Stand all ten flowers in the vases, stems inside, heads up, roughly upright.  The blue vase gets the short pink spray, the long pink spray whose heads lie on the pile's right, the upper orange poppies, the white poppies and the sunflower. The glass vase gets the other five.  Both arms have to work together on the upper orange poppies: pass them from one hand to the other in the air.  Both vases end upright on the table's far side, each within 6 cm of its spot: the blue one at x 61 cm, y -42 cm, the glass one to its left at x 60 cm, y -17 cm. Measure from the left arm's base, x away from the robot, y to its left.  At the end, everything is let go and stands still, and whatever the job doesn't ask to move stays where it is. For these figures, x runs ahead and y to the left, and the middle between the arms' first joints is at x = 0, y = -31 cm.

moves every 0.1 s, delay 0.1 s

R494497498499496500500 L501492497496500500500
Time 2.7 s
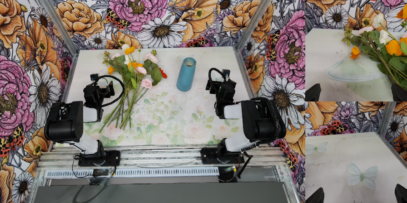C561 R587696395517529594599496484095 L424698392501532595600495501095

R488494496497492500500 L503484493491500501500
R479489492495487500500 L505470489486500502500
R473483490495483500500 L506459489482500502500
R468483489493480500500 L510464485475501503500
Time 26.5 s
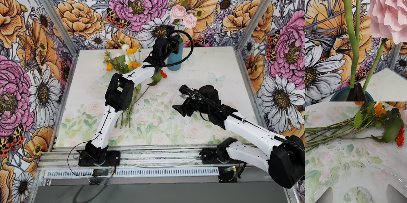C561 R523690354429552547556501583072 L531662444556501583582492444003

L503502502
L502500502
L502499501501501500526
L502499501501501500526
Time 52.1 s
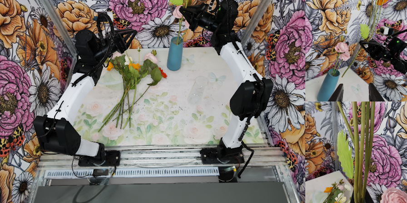C561 R525612425417492556556493582006 L478618395578499562556458429035

R513490526503503502500 L492559495477493521500
R509492516502502502500 L492553493478493521500
R506495508 L492547491480494521500
R503494502 L494545489480494520500
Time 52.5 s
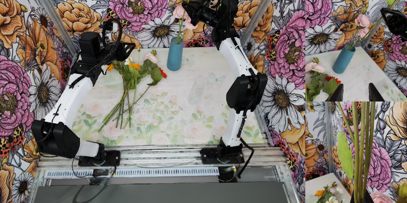C561 R527612432419490558558492581006 L474636393568531566572456447035

R502491499 L493547489480494520500
R502491499 L493549490479494520500
R502491499 L493551491478494520500
R502492500 L493553492478494521500
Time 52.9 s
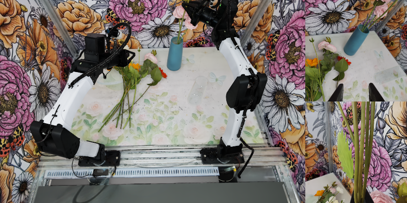C561 R527611432419489557558492581006 L472645390558551563581460458035

R502495500 L492555491477494521500
R502499501 L491554490477494521500
R501503502 L490552490478494520500
R500503501 L490550489478494520500
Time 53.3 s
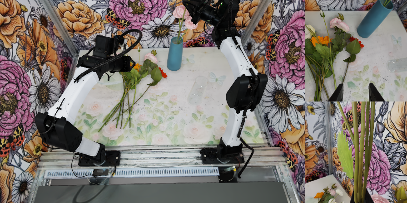C561 R528609432419488558559491581006 L470659388542573554590469471035

R500502501 L490549488478493520500
L490549488477493520500
L490547488478493519500
L491537489482494514500
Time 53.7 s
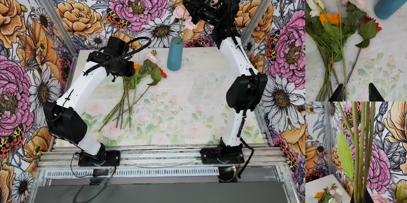C561 R528609432419488558559492581006 L468671385525588540596482480035

L491532489484494512505
L493527489486494511505
L495525491487495510500
L496525490487496509500
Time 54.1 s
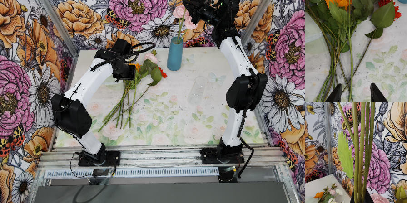C561 R528609432419488558559492581006 L466678384514594532598490486039

L496521491489496507500
L496518491490496507500
L497517492491497506500
L497518492490497506500
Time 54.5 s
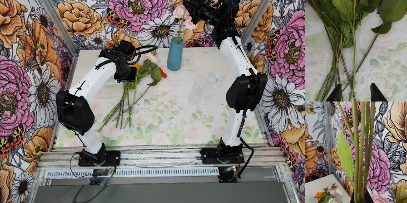C561 R528609432419488558559492581006 L466681383509596527599494488039

L497520492489497507500
L497520491489497507500
L498516491491498506500
L498513491492498504500
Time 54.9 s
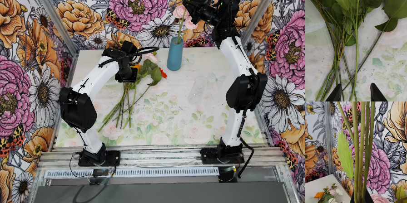C561 R528609432419488558559492581006 L465684382505597523599497490039

L498510492493498503500
L498510493494498503500
L498510493494499503500
L498510493494499503500
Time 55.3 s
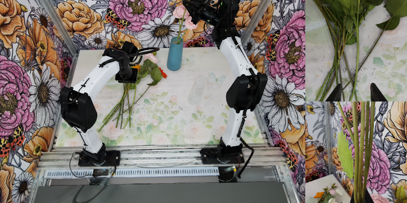C561 R528609432419488558559492581006 L465684382504597522600498491039

L499509494494499502500
L499506496496499502500
L500503497
hold
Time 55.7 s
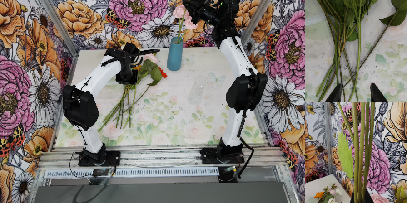C561 R528609432419488558559492581006 L465687380502598518600500492039

hold
hold
hold
R499514500 L501512503
R499527501 L502525506
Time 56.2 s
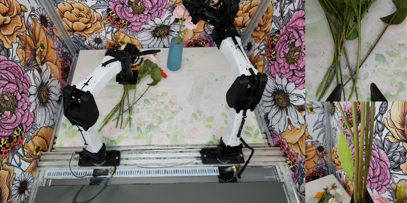C561 R528610432419488558559492581006 L465687380501598517600500492039

R499537501 L504539508500501500494
R499533499 L505550509499501500494
R499519496505500501500 L506549511500501499492
R499517498506500501500 L507546513502501499490
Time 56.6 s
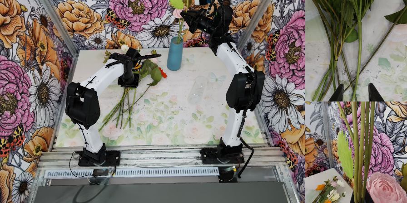C561 R527626434419493558558496581006 L465699381500599515600501492032

R499522502504500502500 L507545514503502498492
R499518502503500502500 L506534512503502498500
R498527507500501502500 L505531510502502498500
R498534510498501502500 L504529509502501498500
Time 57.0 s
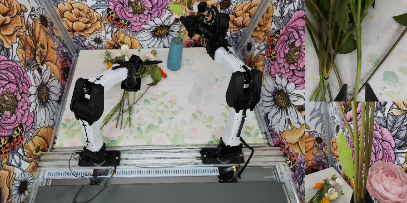C561 R527633436419491558558495581006 L467710385501599517600500492024

R498528509 L503524506
R499533511496501502500 L501528505
R499535511494501502500 L501530505
R499528508495501502500 L500526504
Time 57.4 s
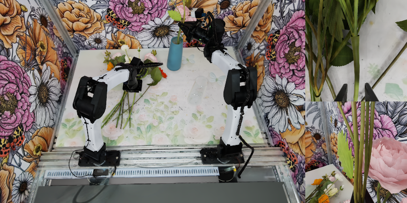C561 R527642439419493558558499581006 L468716387501598518600500492024

R499531509493501503500 L500520501
R500531508492501503500 L500511500
R500527507493501503500 L500507499
R500526506493501502500 L499507498
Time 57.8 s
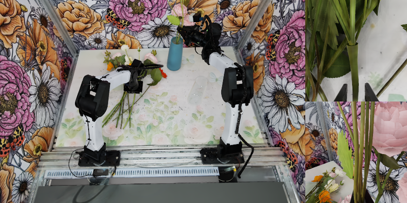C561 R526651441419496558558506581006 L468719388502598518600500492024

R500522504493501502500 L498507497
R500520503494501502500 L499506497
R500515502495501502500 L500504498
R500516502495501502500 L501502499500501500494
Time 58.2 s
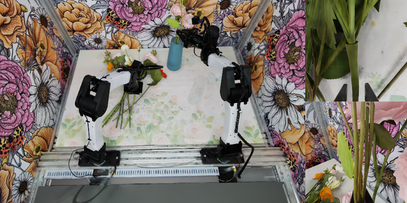C561 R526656443419498558558511581006 L468721387502598518600500491024

R500515502495501502500 L500502499500501500494
R500516502495501501500 L500501499500501500488
R500516502495501501500 L499500499500500500490
R500516502495501501500 L500500500500500500492
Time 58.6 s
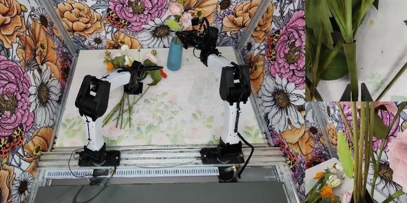C561 R526659443419500558558514581006 L468721387502598517600499490009

R500516501494501501500 L500499500500500500494
R500514501495501501500 L500499500500500500495
R501511500496501501500
R500510500497501501524
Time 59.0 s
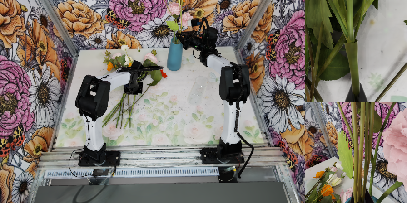C561 R526660444419501558558516580011 L468721387502598517600499490004

R500509500497501501524
R500509500497501501516 L500499500500500500504
R500509500
R500509500
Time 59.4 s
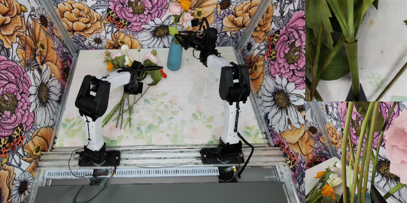C561 R526661443419501558558518580030 L468721387502598517600499490004

R500506500
R500502500
hold
R500498500
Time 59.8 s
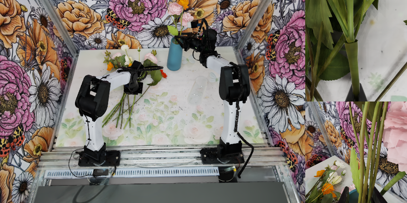C561 R526663444419502559558519579030 L468721387502598517600499490004

hold
hold
hold
hold
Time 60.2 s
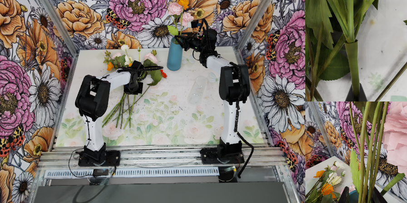C561 R526663444419501559558519579030 L468721387502598517600499490004

R510497492 L500492500497500497500
R520494484 L500485500494500493500
R530488476 L501477501491501490500
R535482471 L501474500490501489500
R532473468502498500500 L501476498490501489500
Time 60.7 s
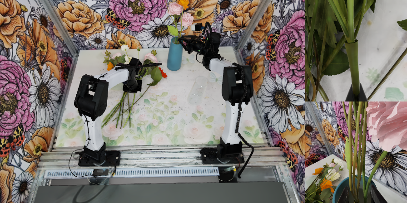C561 R535667440421504562561522576030 L468715388509599512599492490004

R530465466505498499500 L502480494489502489500
R530463464507499499500 L502482492488503489500
R531465463508499499500 L503482493489503488500
R521471472507498499500 L503487494492503491500
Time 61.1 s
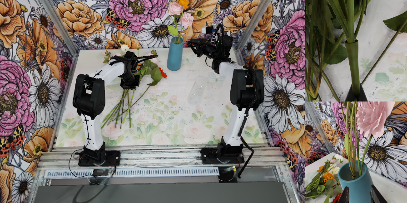C561 R546663431423504564563523574030 L468709387520598502598480490004

R521475473508500497519 L504486493492503490500
R522478470508503496519 L506484493493504489500
R528480464508505495510 L506481494492504488500
R522476473509504496500 L505485495494503490500
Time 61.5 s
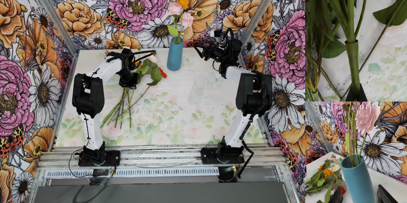C561 R554663424426505567567521571048 L469705385528596496595471489004

R523476474510505495519 L506485493494503490500
R523481472509506494519 L506484490493504488500
R529487466508509494510 L507480489493504487500
R523483475508507495500 L505483493495503489500
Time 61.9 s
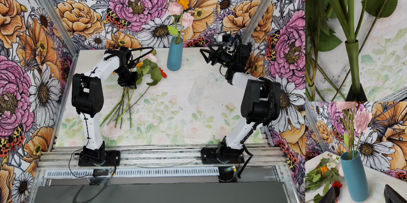C561 R563661416432505573572516567066 L470701383536593490592463488004

R524483476509507494519 L506485488495503490500
R525486475508508494519 L508486482495504491500
R530490468507510494510 L509483478496504491500
R523487476507508494500 L506485481497503492500
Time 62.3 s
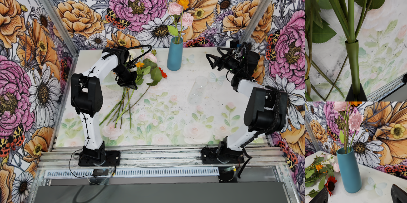C561 R573661407440505580580511559085 L472699379542589484589456488004

R520489476508506494510 L506484477498502493500
R520497473507505495510 L507483475499502494500
R524505466506505495506 L508483471499502494500
R517498474506503496500 L507485479500502495500
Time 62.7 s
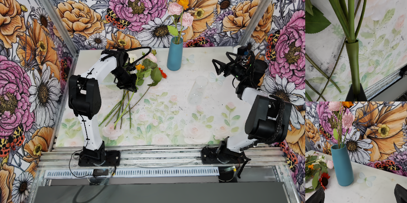C561 R582665400448505585585508551094 L472697372544588481588453488004

R510498474507499495500 L509486479501502496500
R508502471506497496500 L510488477501502496500
R509511464505496496500 L510488472501502496500
R506505473505496497500 L509488480501501496500
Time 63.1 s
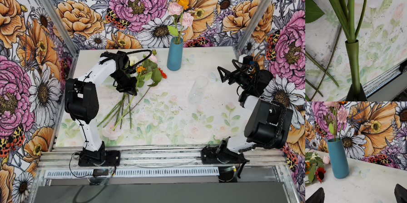C561 R587669393450504587587507550094 L473696366544587480587453486004

R503504473506495496500 L511489481501500496500
R503506470506494496500 L513491480501500496500
R506514466504494497500 L513492474500500497500
R507515466504494497500 L520489472500500497500
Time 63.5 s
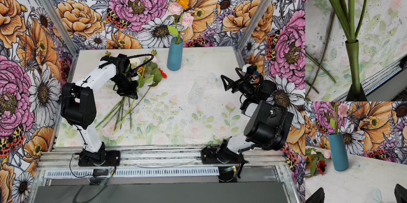C561 R591674384450503587587506550094 L475695360544587479587453484004

R505515468504493496500 L525489472500499496500
R500510477503493497500 L531490474500498497500
R496503487503494497500 L531491478501498497500
R493498494503494497500 L526491486501497496500
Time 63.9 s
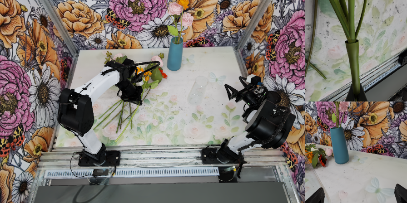C561 R594678377449502586586504551094 L482694351543587478586453482004

R494499496502496498500 L521488492503496497500
R495501497500496499500 L519486495505495498500
R496502497500497500500 L518485495506496499500
R497502498 L516485497507496499500
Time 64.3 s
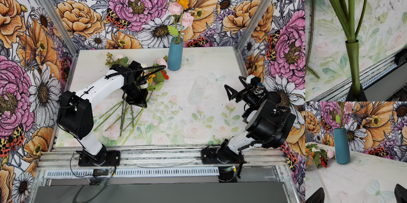C561 R592677377446501584584501554094 L488692347543588479587454484004

R498502499 L511487500507497499500
R499501499 L508487504508496499500
L507485505509497499500
L507484505509497500500
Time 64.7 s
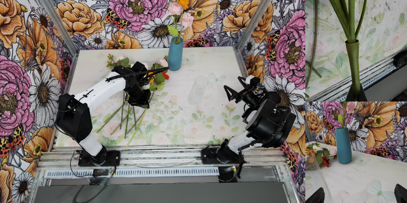C561 R592678376445501583583501555094 L490691347541590484589457485004

L507482506510497500500
L506483507509496500500
L505484508508497499500
L505484509507497497500
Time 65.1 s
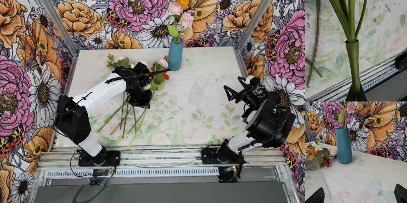C561 R592678376445501583583501555094 L490690346539591487590460484004

L505486508506498497500
L506486507506498497500
L506486507506498497500
L505487506505499497500
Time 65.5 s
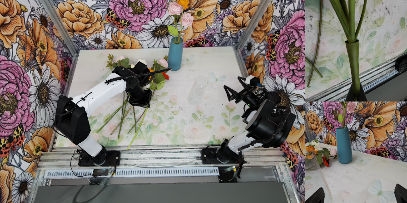C561 R592678376445501583583501555094 L491687347540591491590459484004

L504491504504500497500
L502497502
hold
L500503499
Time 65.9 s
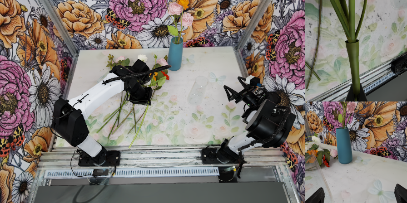C561 R592678376445501583583501555094 L491685349542591494589458483004

L499503498
L499503498
L499503498
L499503498
L499503498
L499503498
L499503498
L499503498
L500503498
L500502499
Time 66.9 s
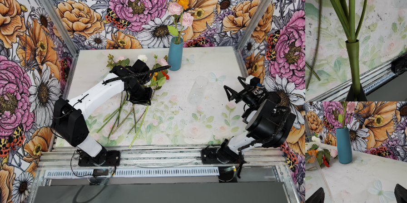C561 R592678376445501583583501555094 L491686348541591493589458484004

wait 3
L499496504504499502500
L497492507508498504500
L495487512513496506500
L493480517518495507500
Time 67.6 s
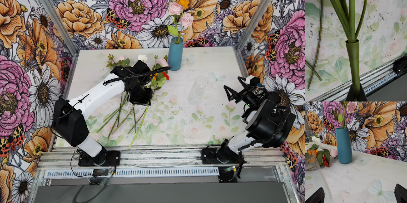C561 R592678376445501583583501555094 L491686348538592496591462482004

L492475522522494508500
L492471525524493508500
L493470527524493508500
L492469528525492508500
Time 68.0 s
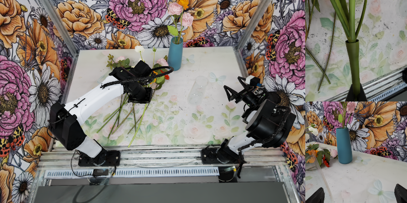C561 R592678376445501583583501555094 L489682352530595513594473478004

L492468528525492507500
L492465527526492507500
L494458524527492505500
L496451521529492503500
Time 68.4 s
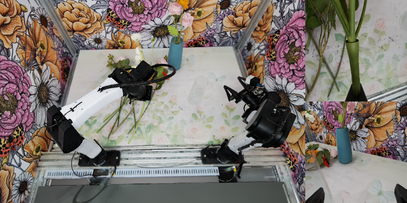C561 R592678376445501583583501555094 L487676356521593532596486477004

L499441515531492500500
L502432510533492498500
L504426507534491495500
L504423506534491494500
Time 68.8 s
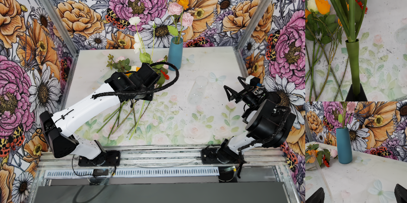C561 R592678376445501583583501555094 L490660355520580557596494474004

L502423508534491493500
L501423511533491492500
L501423518533492490500
L502421524533494488500
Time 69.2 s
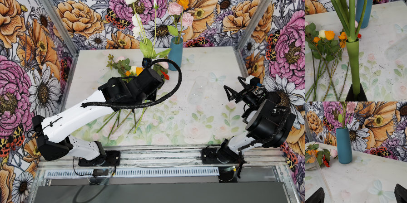C561 R592678376445501583583501555094 L493645354522563574597496474004

L503421533532497487500
L506420538532500485500
L507422545531503484500
L506424551530505483500
